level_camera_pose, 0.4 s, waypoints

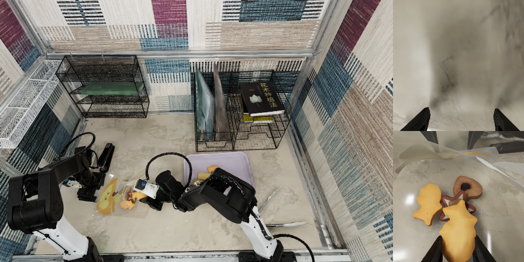R -236 877 366, -85 51 16, 18 -1 98, 33. L -443 888 391, -3 100 0, 12 1 99, 70. Camera 909, -1 77 63, 100 2 0
R441719341415551516518499598033 L389722348497600500512501599070

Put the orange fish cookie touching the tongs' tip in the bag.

R439719333409542494499512599000 L389722348497600500511501599070
